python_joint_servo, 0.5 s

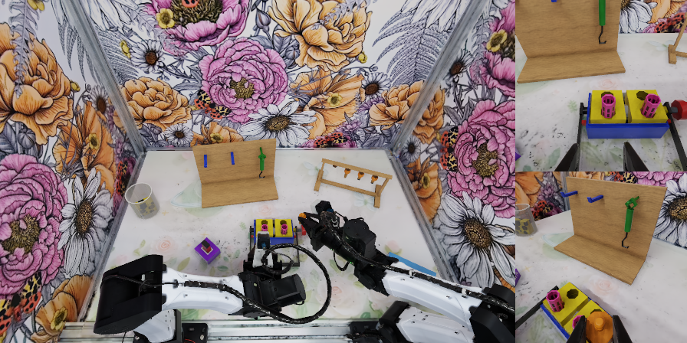R joints 37 65 21 29 -3 0, 280 -80 178, 74 63 -24, 65 -76 1, 20. L joints -79 86 43 -18 -67 -59, 204 48 140, 94 -1 -34, -1 -100 -1, 34. Camera -134 67 880, 65 -1 -76, -1 -100 0
right.servo_j([0.641, 1.129, 0.365, 0.513, -0.058, -0.006])
right.gripper.move(0.020)
left.servo_j([-1.381, 1.502, 0.758, -0.320, -1.166, -1.024])
left.gripper.move(0.034)

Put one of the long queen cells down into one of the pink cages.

right.servo_j([0.676, 1.103, 0.313, 0.512, -0.090, -0.017])
right.gripper.move(0.009)
left.servo_j([-1.381, 1.502, 0.758, -0.320, -1.165, -1.024])
